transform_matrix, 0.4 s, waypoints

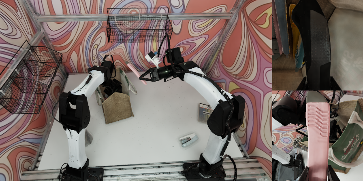R 390 -11 305, 8 93 -37, 66 -33 -67, 28. L 429 127 126, 13 -36 -92, 67 -65 35, 34. Camera -110 46 827, 62 -3 -78, -5 -100 0
right matrix: 0.744 0.663 0.080 0.390 0.190 -0.325 0.926 -0.011 0.640 -0.674 -0.368 0.305; gripper: 0.028
left matrix: 0.728 0.674 0.128 0.429 0.667 -0.652 -0.361 0.127 -0.160 0.348 -0.924 0.126; gripper: 0.034

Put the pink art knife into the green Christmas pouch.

right matrix: 0.749 0.658 0.076 0.390 0.195 -0.328 0.924 -0.010 0.633 -0.678 -0.374 0.297; gripper: 0.017
left matrix: 0.717 0.691 0.086 0.423 0.673 -0.656 -0.342 0.129 -0.180 0.303 -0.936 0.107; gripper: 0.024
